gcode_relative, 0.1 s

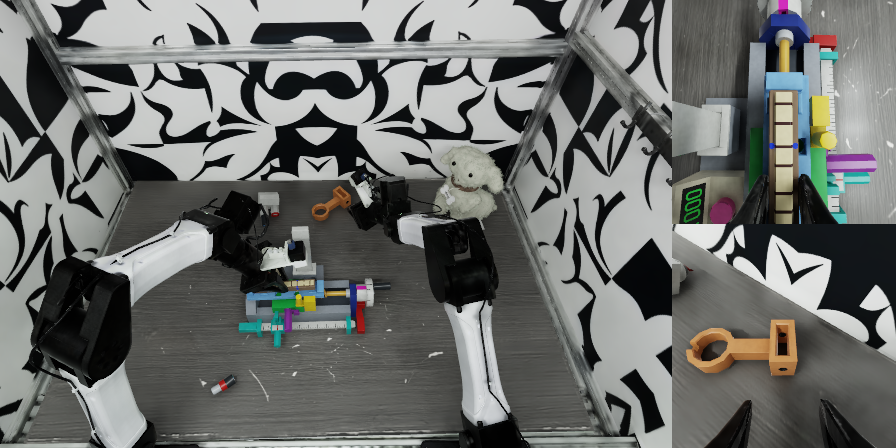R 613 -116 50, 72 46 -52, 59 -80 10, 49. L 328 65 111, 1 -55 -83, -100 -3 0, 20. Camera -130 -47 861, 64 -1 -77, -1 -100 0

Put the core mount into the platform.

T1 G91 G1 X0.0 Y0.0 Z0.0 A0.0 B0.0 C0.0 S47.8
T2 G91 G1 X0.0 Y0.0 Z0.0 A0.0 B0.0 C0.0 S6.8
